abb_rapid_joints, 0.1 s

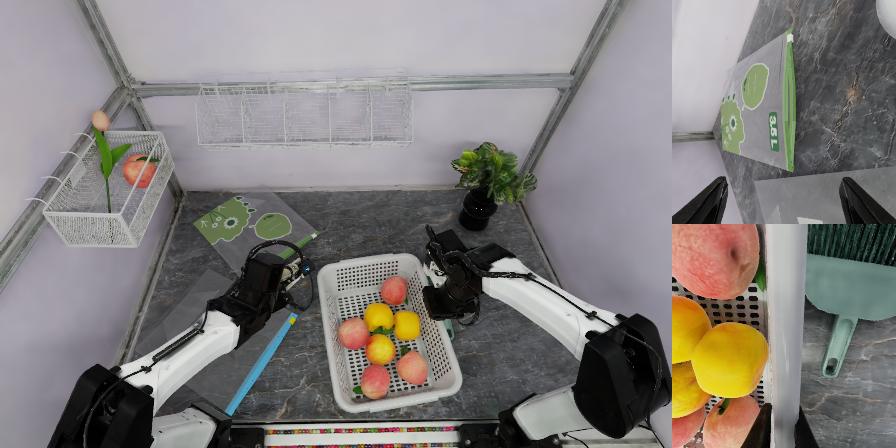R joints 25 84 61 -60 -4 16, 244 -177 106, 8 13 -99, 14 -98 -12, 16. L joints -27 71 38 -9 -23 46, 334 205 136, 78 2 -63, -55 -46 -70, 76. Camera -125 53 875, 64 -1 -77, -2 -100 -1
T_ROB_R: MoveAbsJ [24.8,84.3,61.4,-59.7,-4.1,16.4], vmax, fine, tool0;
T_ROB_R: g_MoveTo 16.5;
T_ROB_L: MoveAbsJ [-27.0,70.8,37.9,-8.6,-22.9,45.6], vmax, fine, tool0;
T_ROB_L: g_MoveTo 76.2;

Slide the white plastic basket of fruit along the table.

T_ROB_R: g_MoveTo 11.7;
T_ROB_L: MoveAbsJ [-26.9,70.8,37.8,-8.6,-23.1,45.5], vmax, fine, tool0;
T_ROB_L: g_MoveTo 75.9;
